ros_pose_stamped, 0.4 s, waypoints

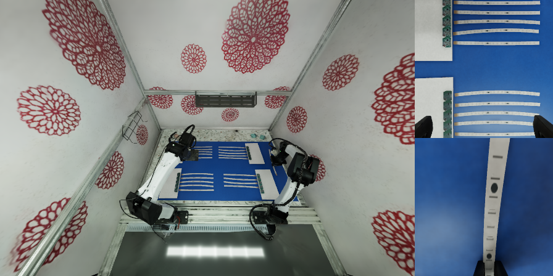R 358 -459 16, 0 0 -100, -8 -100 0, 8. L 304 207 233, 43 0 -90, 0 -100 0, 92. Camera -94 83 881, 65 0 -76, 0 -100 0
right_pose: {position: {x: 0.3575, y: -0.4585, z: 0.0155}, orientation: {x: -0.999, y: 0.043, z: -0.001, w: 0.000}}
right_gripper: {position: 0.0082}
left_pose: {position: {x: 0.3044, y: 0.2073, z: 0.2333}, orientation: {x: 0.976, y: 0.000, z: 0.219, w: 0.001}}
left_gripper: {position: 0.0923}

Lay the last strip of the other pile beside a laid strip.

right_pose: {position: {x: 0.3322, y: -0.4230, z: 0.0629}, orientation: {x: -0.997, y: -0.072, z: -0.002, w: -0.003}}
right_gripper: {position: 0.0036}
left_pose: {position: {x: 0.3047, y: 0.2074, z: 0.2334}, orientation: {x: 0.976, y: 0.000, z: 0.219, w: 0.002}}
left_gripper: {position: 0.0928}
